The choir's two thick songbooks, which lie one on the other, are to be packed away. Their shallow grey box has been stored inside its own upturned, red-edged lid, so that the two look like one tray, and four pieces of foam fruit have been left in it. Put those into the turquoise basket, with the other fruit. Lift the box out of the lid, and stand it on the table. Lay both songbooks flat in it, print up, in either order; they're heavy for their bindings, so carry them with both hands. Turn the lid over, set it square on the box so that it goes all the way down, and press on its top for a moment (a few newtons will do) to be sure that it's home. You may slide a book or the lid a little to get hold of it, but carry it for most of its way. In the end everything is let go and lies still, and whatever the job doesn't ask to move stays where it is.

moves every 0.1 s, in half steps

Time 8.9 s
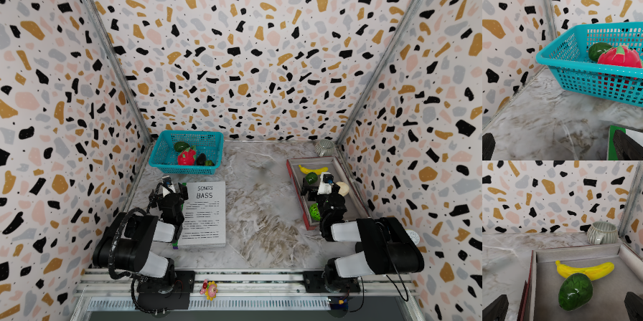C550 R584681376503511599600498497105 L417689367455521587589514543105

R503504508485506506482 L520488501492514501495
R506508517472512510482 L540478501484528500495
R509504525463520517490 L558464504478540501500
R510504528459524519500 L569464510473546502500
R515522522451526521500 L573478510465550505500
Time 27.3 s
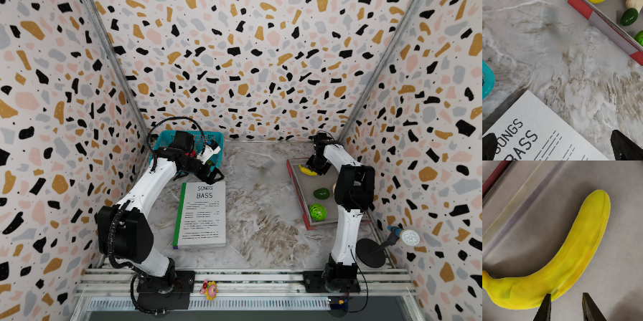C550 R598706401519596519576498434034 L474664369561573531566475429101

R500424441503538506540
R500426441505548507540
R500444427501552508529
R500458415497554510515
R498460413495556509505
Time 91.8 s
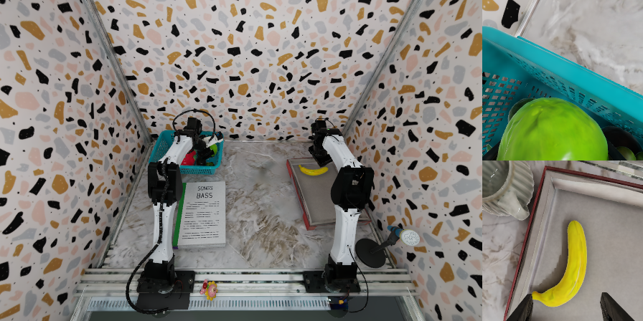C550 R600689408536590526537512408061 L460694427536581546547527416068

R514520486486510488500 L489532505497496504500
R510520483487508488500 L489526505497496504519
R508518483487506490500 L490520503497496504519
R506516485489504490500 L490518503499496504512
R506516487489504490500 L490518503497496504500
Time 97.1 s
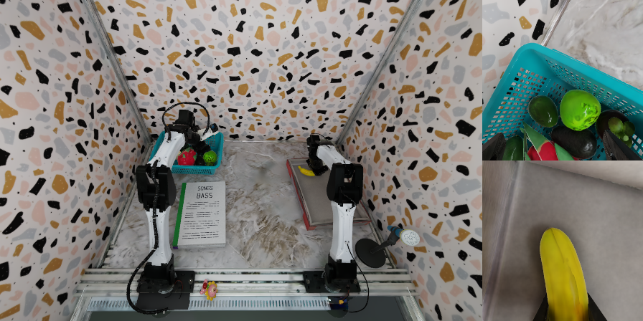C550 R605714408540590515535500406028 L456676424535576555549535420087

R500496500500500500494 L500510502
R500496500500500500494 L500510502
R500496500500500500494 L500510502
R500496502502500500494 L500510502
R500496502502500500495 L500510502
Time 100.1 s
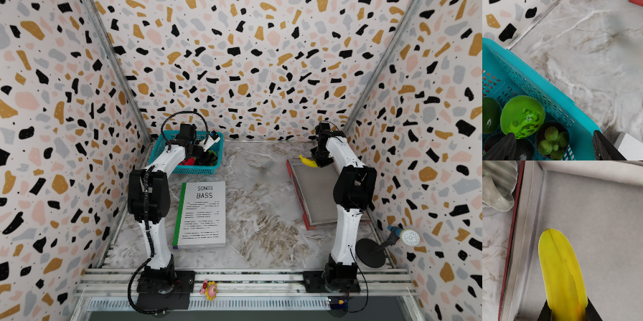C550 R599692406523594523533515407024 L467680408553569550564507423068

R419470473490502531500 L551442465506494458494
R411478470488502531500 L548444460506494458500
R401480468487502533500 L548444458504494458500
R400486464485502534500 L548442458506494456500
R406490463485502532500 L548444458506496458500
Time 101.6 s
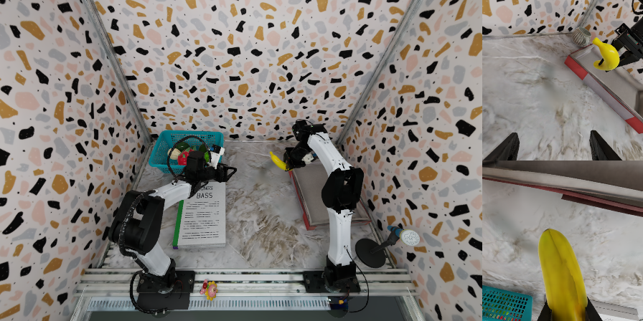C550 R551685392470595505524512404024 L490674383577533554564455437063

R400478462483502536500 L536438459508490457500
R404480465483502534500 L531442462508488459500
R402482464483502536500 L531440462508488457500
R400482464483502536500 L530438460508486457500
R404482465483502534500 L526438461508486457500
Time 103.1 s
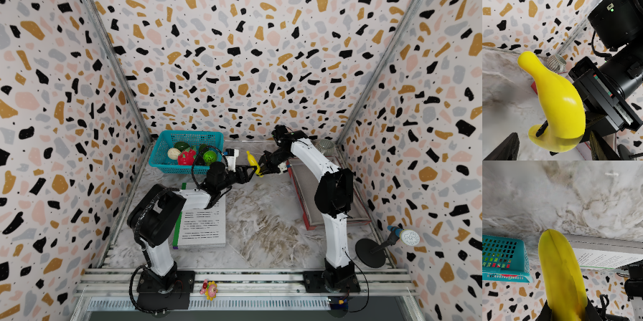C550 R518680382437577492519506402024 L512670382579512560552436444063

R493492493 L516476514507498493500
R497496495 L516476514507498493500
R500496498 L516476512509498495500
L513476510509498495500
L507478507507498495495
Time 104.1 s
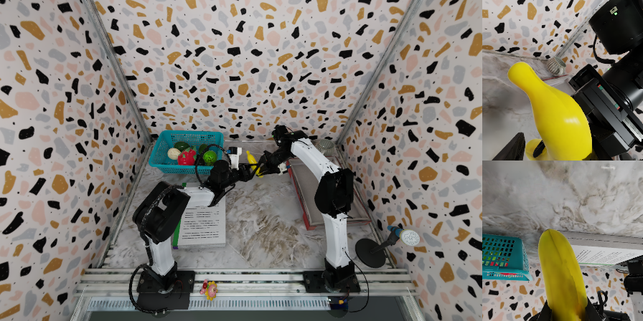C550 R518680381436576491518504402024 L515669384579510561552436444052

L502482502507500495494
L500484502505500497494
L500492500502500498494
L500496500502500500494
L500498500500500500494
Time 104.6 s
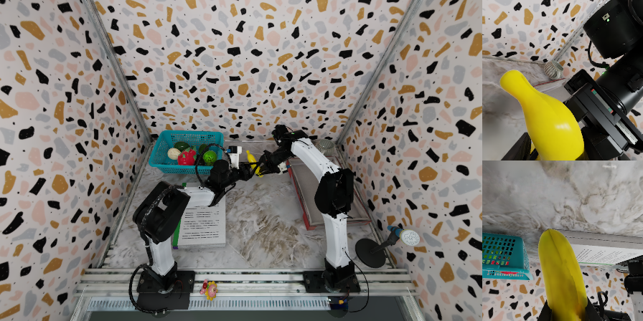C550 R518679381436576492518504402024 L515667385579507561551436442042

L500500500500500500494
L498500500500500500494
L498502500500500500494
L498504500500500502494
L500504500498500502494
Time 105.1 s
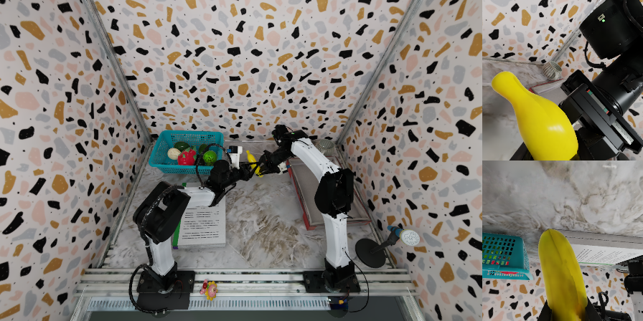C550 R518679381436576492518504402024 L516666384579506561550437441032

L500504500498500502494
L498506500498500502494
L500506500498500502494
L500504500498500502494
L500504500498500502494
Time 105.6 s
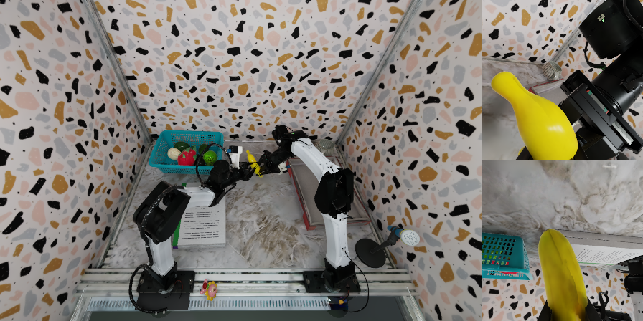C550 R518679381436576492518504402024 L516666384579506561550437441026

L498504500498500502494
L498504500498500502495
L498504500498500502507
L498504500
L498504500
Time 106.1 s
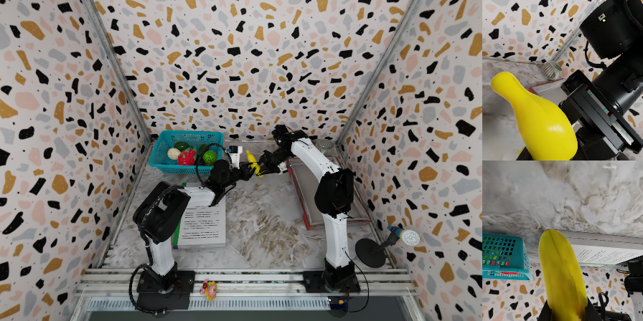C550 R518680381436576492518504402024 L516666384579507561550437441025

L498504500
hold
L498504498
L498504500
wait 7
R498500500502500500534
R498500500502500500534
R500500500500500500519 L500496498
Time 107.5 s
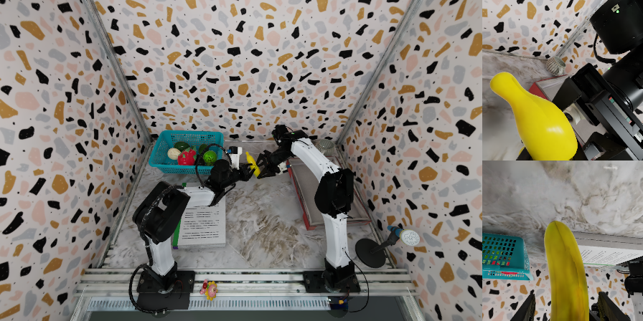C550 R518680381436576492518505402057 L515669385579511561552436444025

L505484497509500495500
L505482497509500495500
L505482497509500495500
L502484498507500495500
L500488498506500497500
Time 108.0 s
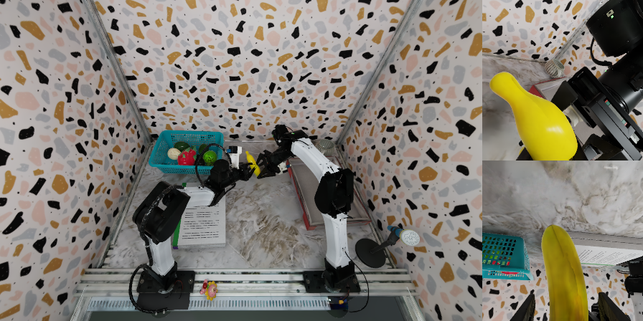C550 R518680381436576492518505402057 L515667385579509561551436443025

R510490499508500501500 L476486485
R520478503516500500500 L452482469
R530468504522500501500 L434472455
R523474507520500499500 L448462469
R549484513523500497500 L456466482505506505500
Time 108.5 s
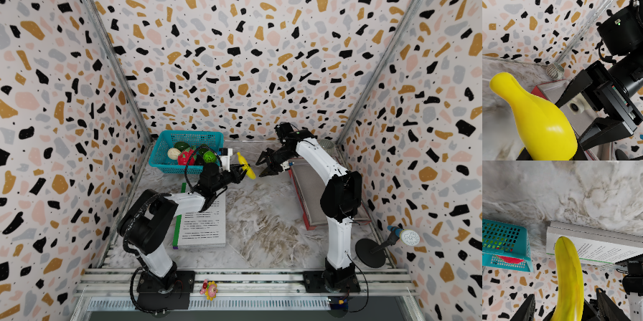C550 R520673380434575498519514403057 L506663380577506563552437442025

R572494516525500495500 L459486490504510515500
R581500515525502495500 L457502492501510520500
R570508520530494488500 L458504494504514531500
R550518521533484482500 L468508496506520541500
R540534520533476478500 L469508504507522549500
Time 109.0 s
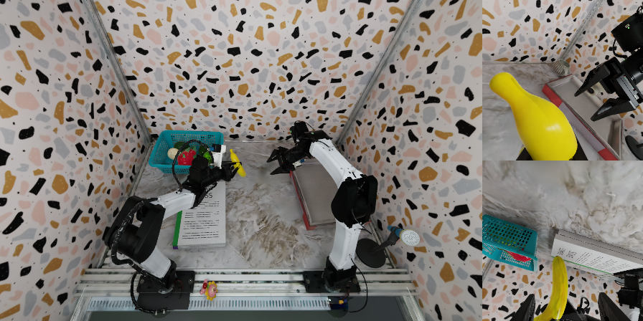C550 R531671382436577508522527406057 L497661381578513560558448437025

R540544518532472474500 L470498514511524550500
R542544514530472472500 L470496516513524552500
R548538517532472472500 L468502516511526552500
R552540517530470470495 L468512516509526554500
R554538516530470470495 L467522518506526555500
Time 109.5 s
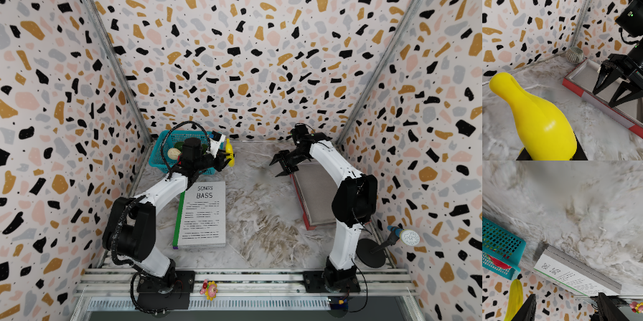C550 R537677383445583510543538418054 L489655388578528556562477425025

R552534515528468470494 L467538518503524555500
R553536513526468469494 L465546517499524554500
R553534511524468469494 L462544515499524554500
R555536510522468469494 L459538517501524555500
R555536508523468467494 L460538515501522553500
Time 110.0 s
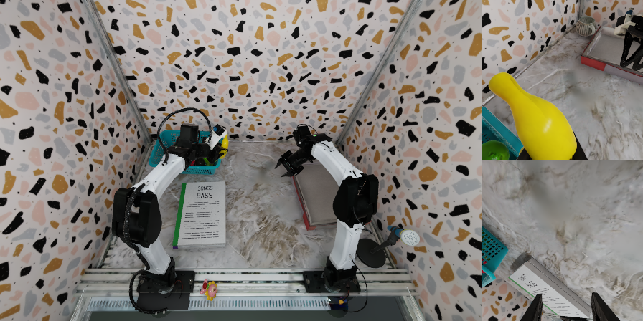C550 R544681384456589512563541434043 L482656395572547552557505418025

R555534508521466467494 L457540516501520553500
R555530508520466469494 L455544516501520555500
R557528510520464469494 L453544516501520555500
R560530506519464468494 L451544516501518555500
R558528506517464466494 L452544514501518553500
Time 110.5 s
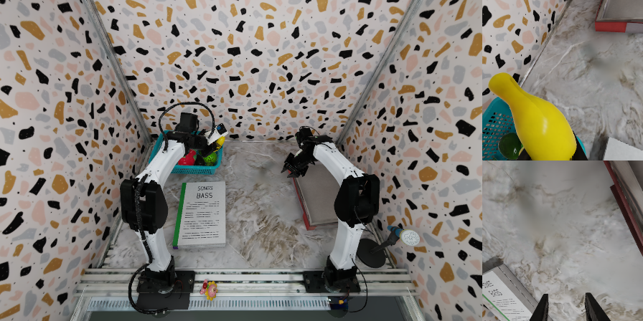C550 R552686384467593514581535454032 L475658403560562551542530414025

R556526506517464468494 L451544516501518553500
R556524504515464468494 L451544516501518553500
R558524504513464467494 L449546517501516553500
R560524504513464467494 L449546517501516553500
R558524502511462467494 L449546517503516553500
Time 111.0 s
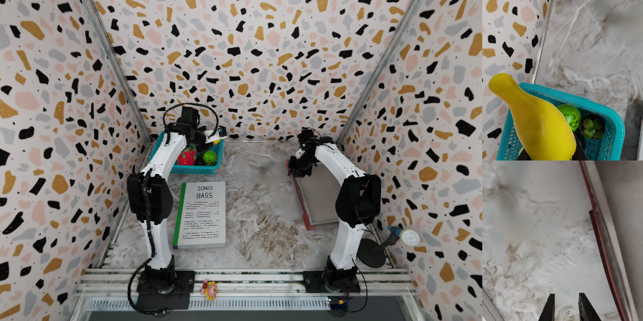C550 R559688384479597515594524476021 L468661410544573553521549415025

R559524500509462467494 L449546517503516553500
R559522500509462467500 L451546517503516553500
R559520500507462467500 L453546518503516551500
R559520498505462466500 L457548516503516551500
R559518500505462466500 L461550517505516551500
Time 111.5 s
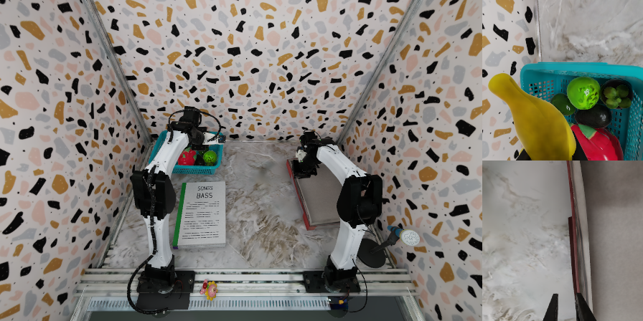C550 R567691383490598515600510500017 L460667415525579556495559420025

R549540499502472474500 L462564523500514544500
R536560501502484482500 L462582529495512540500
R526552504502492488500 L470608524484508526500
R519534507503498490500 L482612516479504517500
R516514514505500493500 L489594509481502509500
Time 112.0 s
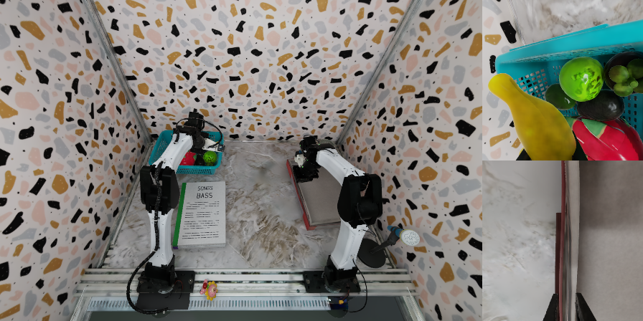C550 R570697382495599514599504510017 L456680420513583554478556420025

R517514510503500492500 L490576503481500503500
R516514504501502494500 L490554499486498502500
R516514502499502494500 L492550497488498500500
R514514500499502494500 L494546497490498501500
R510512499 L495550495490498499500
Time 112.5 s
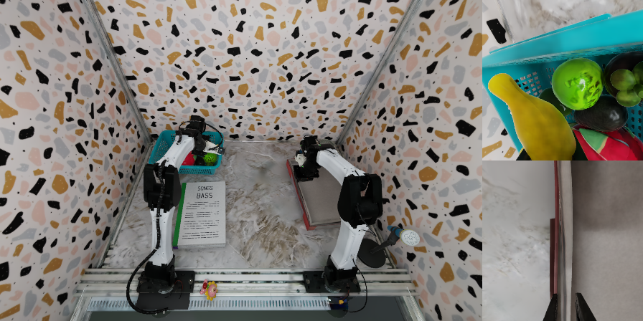C550 R571697383497599516599501510017 L455686422513584553476555420025

R506512499 L493558489486498500500
R502508498 L494562487484498500500
R500506500 L493558489486498500500
R500506498 L494558487486496500500
R500506498 L494558487484496500500
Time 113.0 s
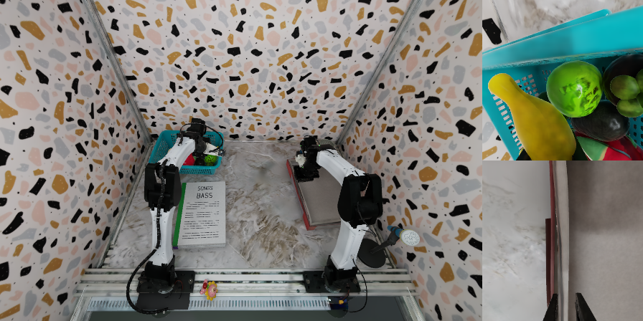C550 R572698383498599516599500510017 L455690423512584553476555420025

R500506498 L494552487484498500521
R500506498 L494546485486498498521
R498504500 L494540485486498498513
R498504500 L494536483486498498500
L494530485486498498500
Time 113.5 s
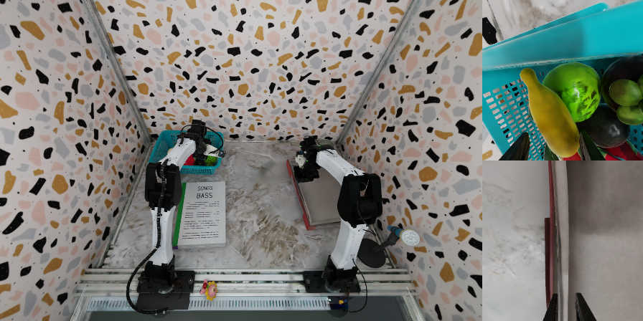C550 R572699383498599515599500510017 L455692423512584553476555420045

L494532483486498498500
L496530483486498498500
L498526484488498498500
L502520486490500499500
L503508490494500499500
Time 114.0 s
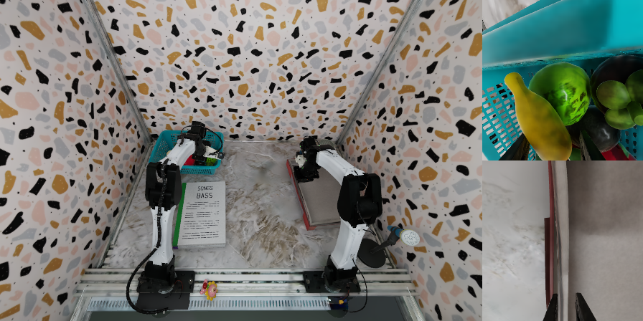C550 R572699383498599515599500510017 L454695421512586549476551417045

L503504494
L503502496
hold
hold
hold
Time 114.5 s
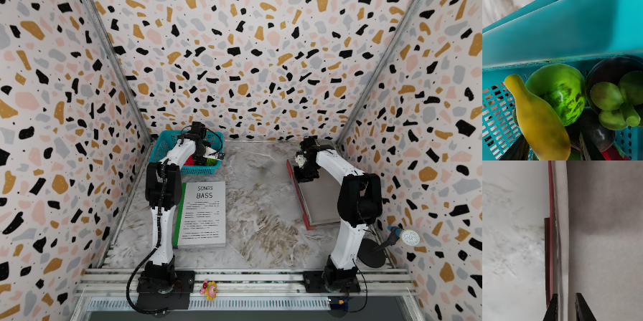C550 R572699383498599515599500510017 L454696421512587548477549416045

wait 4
R500510500 L500484500
R498522500 L499470496
R498530500 L499454494
R498536498 L499440494
R500536500 L499428496
R500532502 L497424494
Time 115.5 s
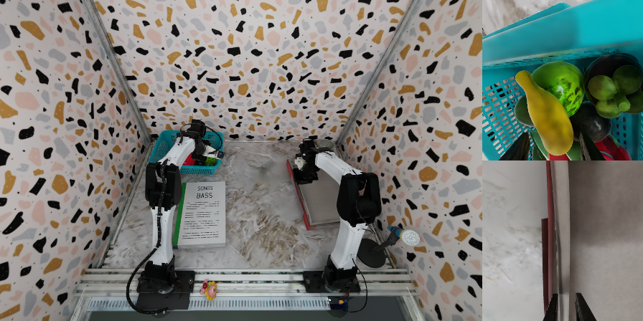C550 R572703383499599515599500510017 L454693420511588546477547415045

R498530502 L497422492
R498526502 L497424490
R498526500 L497428490506500499500
R500526500 L499436492506500499500
R500528500 L499434494508500499500
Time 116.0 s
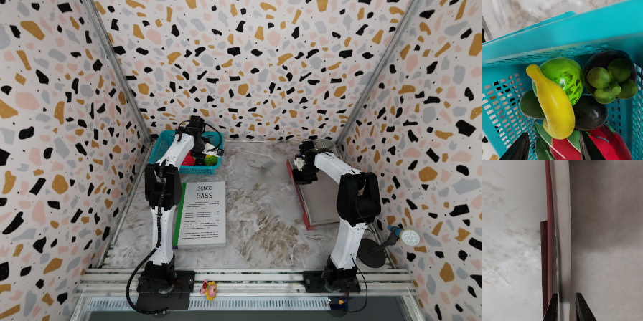C550 R572704383498599515599500510017 L454688418511589544477546414045

R498530500 L499432496510500497500
R498532500 L499430496510500497500
R498534500 L499428496510500497500
R500536500 L496422497512500498500
R500536500 L498430498512500500500
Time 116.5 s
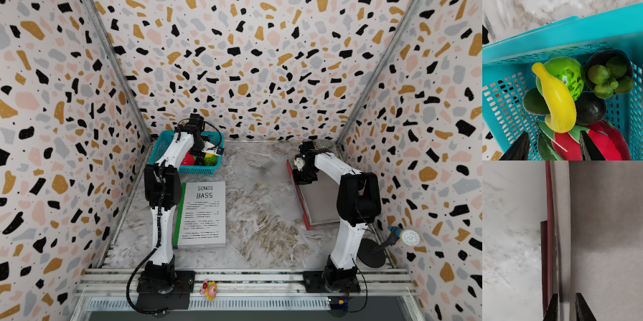C550 R572704383498599516599500510017 L454685418512589544477545414045

R500536500 L496436497510500499500
R498536500 L496440497510500499500
R498536500 L498440500512500500500
R498536500 L496448499510500499500
R500536500 L496448499510500499500
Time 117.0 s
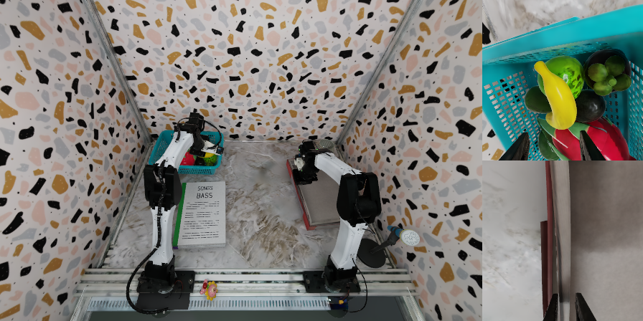C550 R572704383498599516599500510017 L454684417512589544477545414045

R500536500 L498450500510500499500
R498536500 L498456502510500499500
R498536500 L498472502508500499500
R498536500 L498494502
R500536500 L498510502
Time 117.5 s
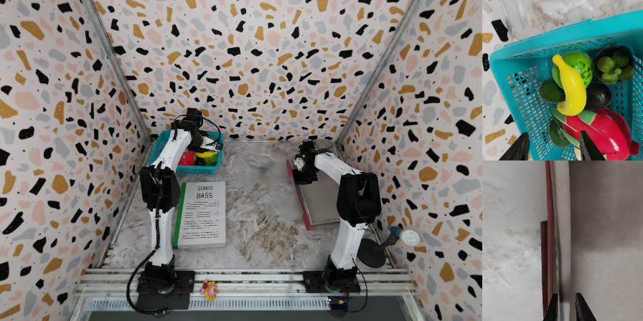C550 R572704383498599516599500510017 L454676417512586549477550417045

R500536500 L497516504
R498536500 L498516502
R498536500 L498516502
R498536500 L500514500
R500536500 L502508502
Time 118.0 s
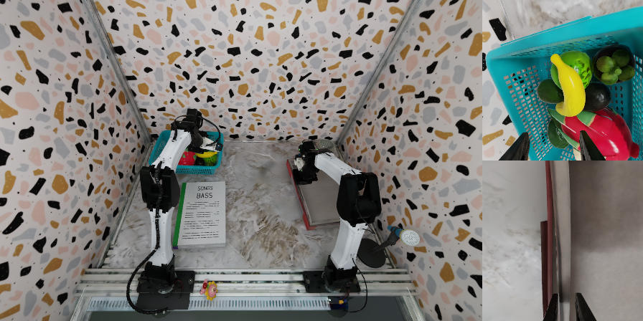C550 R572704383498599516599500510017 L454677417512586549477550417045

R500536500 L502506502
R500536500 L502506500
R498536500 L502506500
R498536500 L500506498
R498524500 L527506481494500497500
R500512500 L551504465491500493500
R500500500 L571498451489498488500
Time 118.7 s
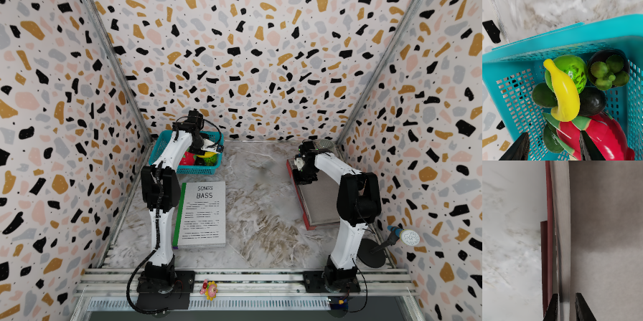C550 R572704383498599516599500510017 L456680415513588546478547415045

L562484458493498489500
R498490500 L565470454496496485500
R498478498 L563468450494494485500
R498466498 L568476443492494483500
R500468500 L552480457494494487500
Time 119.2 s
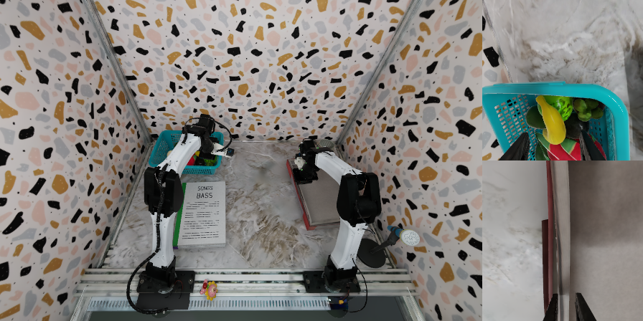C550 R572702383498599515599500510017 L469679407518589542480545413045

R502466500 L561484452492494485500
R502462498 L563482452492494485500
R504454501 L572482443490494483500
R504462501 L559478456494496485500
R511468506506500501540 L561480454494494485500
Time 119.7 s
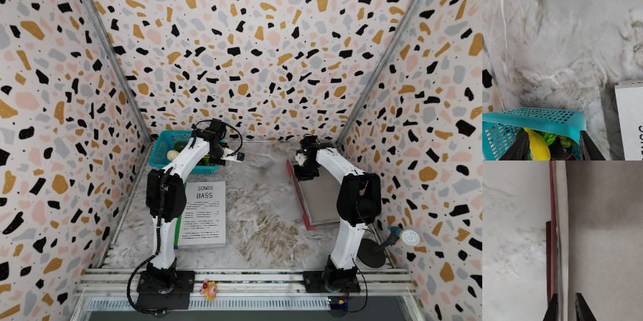C550 R572697384498599515599500510026 L481679398524590537483541410045

R521474511508500501540 L563482454492494485500
R528470518514500502540 L572484447490494483500
R522470517514500502540 L558482460494494487500
R523472525518498502534 L561484456494494485500
R526472534522498503515 L563484454494494485500
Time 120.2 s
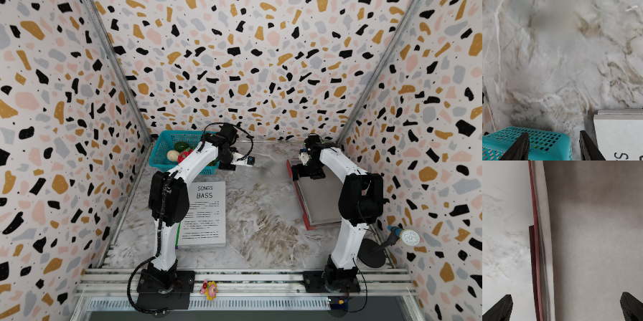C550 R576697386499598517600500509098 L493680390529590532487537408045

R533472539526498504500 L572486447492494483500
R526474532524498503500 L558484462494494485500
R524476530524496501500 L562484460494494483500
R524476534524496501500 L562486458492494483500
R531474539528496504500 L572488449490494483500
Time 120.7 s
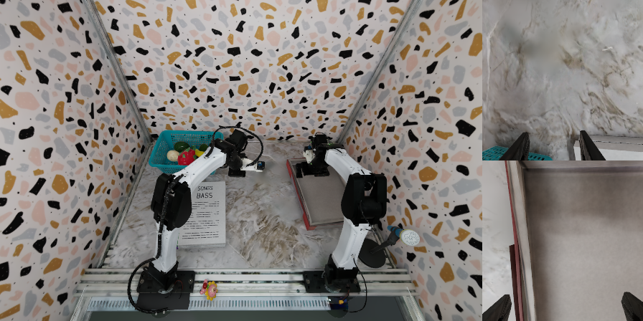C550 R582697391498597526600500509099 L504681382535589528491533406045

R526472532524498503500 L558484462494494485500
R526474532524498503500 L562486458494496485500
R523472536526496502500 L565488456494494483500
R529474540528496502500 L573490452493494481500
R526474532524496501500 L556486463494494485500
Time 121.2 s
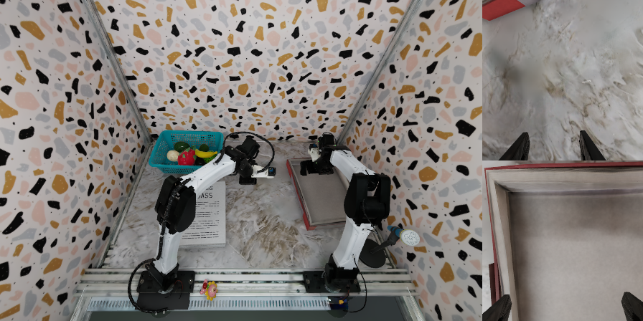C550 R588697396497594534600500508099 L517683373541588523493528404045

R526472534526496502500 L562484462494494483500
R527474538528496504500 L566488461492494483500
R531474541528496504500 L575494454491494481500
R523472536526498502500 L558494464494494485500
R523476538526498502500 L562498460492496485500
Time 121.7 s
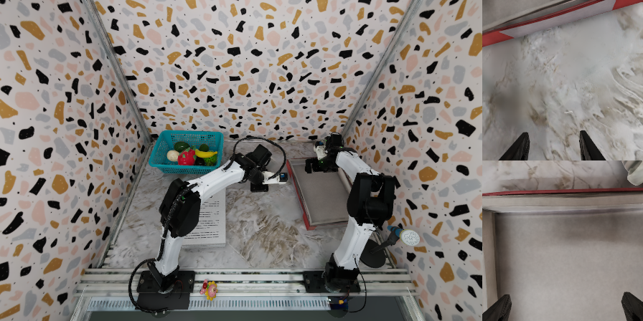C550 R594696401496590543600500508099 L528684365547586520496525403045

R521482539526496502500 L566500461490494484500
R528484544528496502500 L577502456490494483500
R525484538524496501500 L559506468492494487500
R523492538522496501500 L564514462489496488500
R521500541522496503500 L568522461487496488500
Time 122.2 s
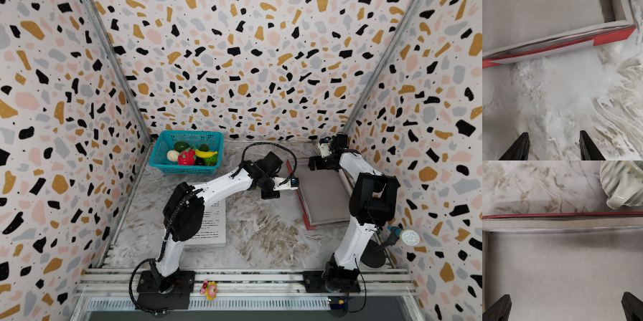C550 R599694407496585553600500509099 L540682357554582518499522402045

R524508544524496503500 L579528456486494486500
R521508535520498503500 L561528468487494490500
R521508537522498501500 L565526465487496490500
R520504543524496501500 L570524463487496488500
R523506550526496502500 L580524459488496486500
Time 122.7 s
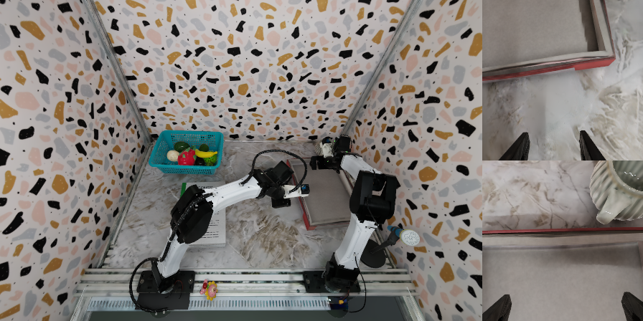C550 R603697412495580559600500509099 L551686349558580513501515401045

R519504541522496501500 L566518473489496488500
R519504541522496501500 L575510468490496484500
R518504543526496502500 L583504471490494483500
R521506549528496502500 L595502469491494481500
R519504539524498501500 L575500480494496483500
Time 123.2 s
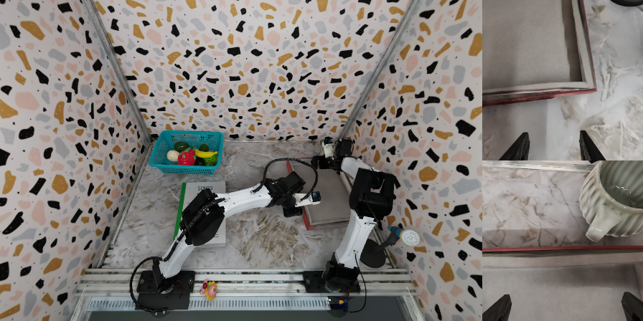C550 R607701418494575566600501509099 L563691342563577509503509400045

R510496528518498500500 L578504476492496483500
R503486521516498500500 L584506479492496483500
R500484516514496500500 L593508483492496483500
R500486514512496500500 L599514485490496483500
R501490510510498499500 L595514483490496484500
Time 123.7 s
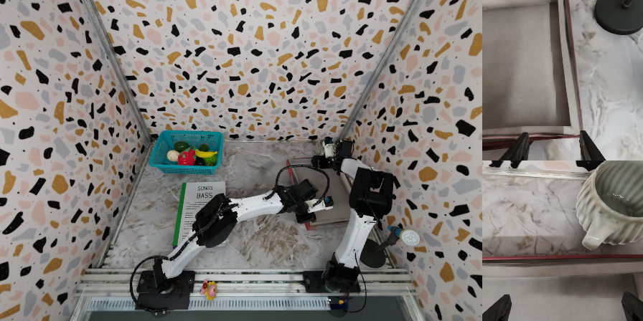C550 R608701420493572569600501509099 L577694337568573506505504400045

R501490508508498499500 L589512484492496485500
R501492506 L562506490494498487500
R501492504 L553504495495498489500
R504494503 L549502499495498489500
L553502499497498490500
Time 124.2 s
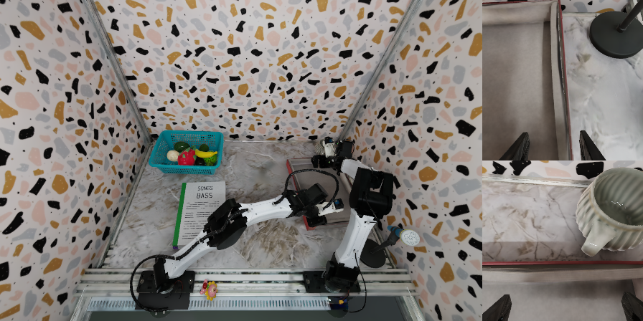C550 R608700421493570571599500510099 L587696336572569504506500400045

L543508498497498494500
L535512497497498495500
L531512492
L528512490494500497500
L528514490
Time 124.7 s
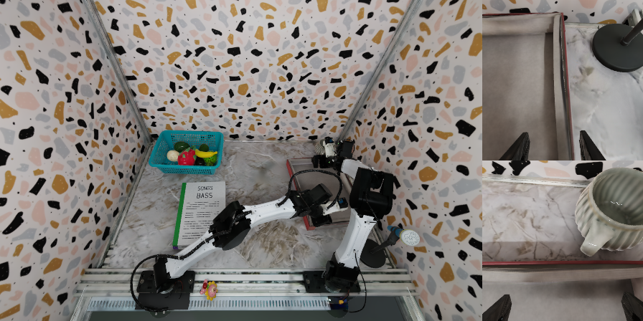C550 R608700421493570572599500510099 L593696336575566504507499400045

L525516491
L521514493
L513514492
L508512489
L507510491
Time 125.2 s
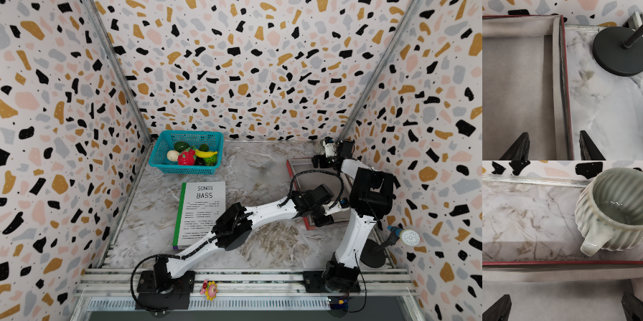C550 R608700421493570572599500510099 L595697336575566504507498400045

L507510491
L509510491
L507508493
L505508495
L500504498
